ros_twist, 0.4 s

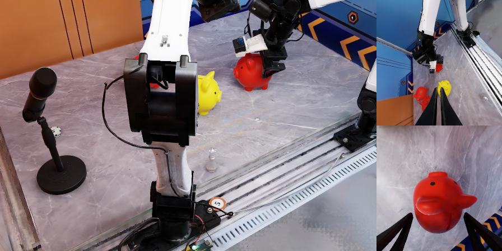R 322 -181 91, 39 1 -92, 87 -34 36, 94. L 180 51 375, 14 -79 -60, -82 25 -52, 7. Camera -416 520 712, 64 -39 -66, -52 -86 0

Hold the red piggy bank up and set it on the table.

right_twist: {linear: {x: 0.010, y: 0.001, z: -0.022}, angular: {x: 0.00, y: 0.00, z: 0.00}}
right_gripper: {position: 0.095}
left_twist: {linear: {x: 0.000, y: 0.000, z: 0.000}, angular: {x: 0.00, y: 0.00, z: 0.00}}
left_gripper: {position: 0.008}
